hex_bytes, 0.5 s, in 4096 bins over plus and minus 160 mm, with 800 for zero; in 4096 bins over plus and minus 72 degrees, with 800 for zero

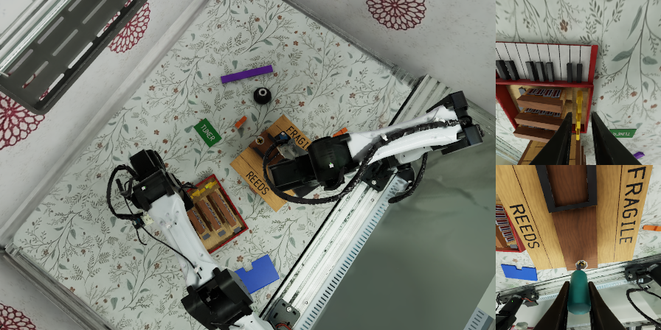R 137 817 118, -1 100 0, 82 1 57, 24. L -185 899 76, 0 100 0, -58 0 81, 27. Camera 985, 0 98 19, 100 0 0

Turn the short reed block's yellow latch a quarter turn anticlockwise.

8017F78268037FF7D6DDC800800800800800800B3F
